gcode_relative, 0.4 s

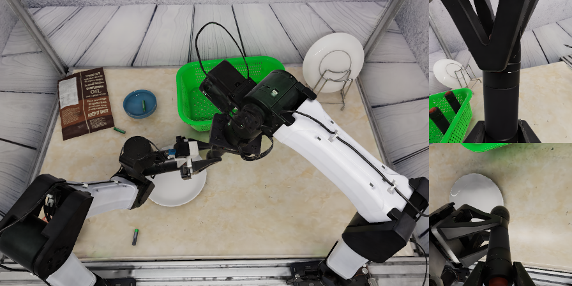R 270 -48 260, 23 23 -95, -18 -95 -27, 26. L 287 -26 193, 7 -100 3, -96 -8 -28, 27. Camera -24 -5 800, 49 -3 -87, -8 -100 -1

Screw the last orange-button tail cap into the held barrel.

T1 G91 G1 X0.3 Y0.5 Z-0.5 A0.1 B0.2 C-0.9 S49.6
T2 G91 G1 X-1.8 Y-0.2 Z-0.7 A0.1 B0.3 C-0.3 S0.0
